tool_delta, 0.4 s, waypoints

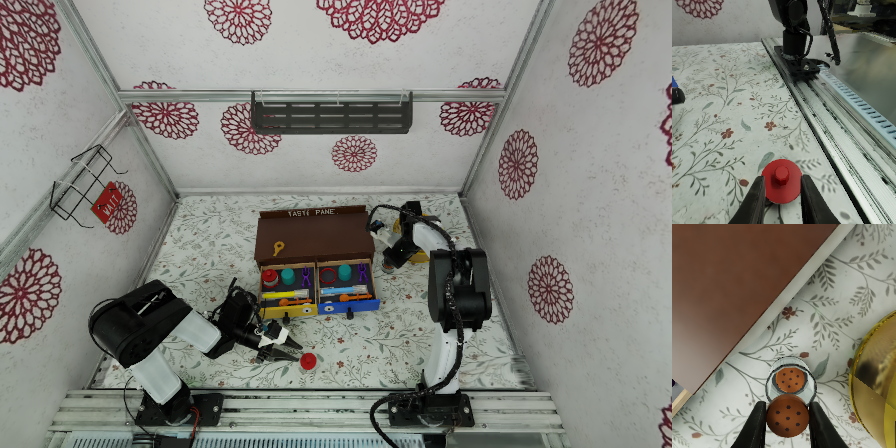R 164 828 546, -24 94 24, 70 0 71, 28. L -115 837 263, 92 28 -26, -27 -1 -96, 25. Camera 894, -1 77 64, 100 1 0

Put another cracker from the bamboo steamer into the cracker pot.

R498503516499500502490 L500500500500500500501
